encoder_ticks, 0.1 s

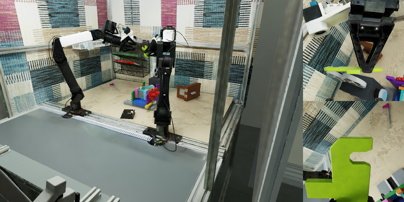R joints 22 105 121 -67 -54 1, 344 -26 352, 4 89 -45, 66 -36 -66, 32. L joints -34 72 84 -30 17 42, 303 46 394, 58 -75 -32, -76 -35 -55, 41. Camera -864 -705 576, 82 44 -37, 47 -88 0
2300,3242,3422,1289,1433,2057,32,1661,2869,3004,1702,2246,2527,41

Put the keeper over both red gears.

2300,3250,3426,1279,1435,2056,17,1638,2906,3017,1730,2222,2525,40
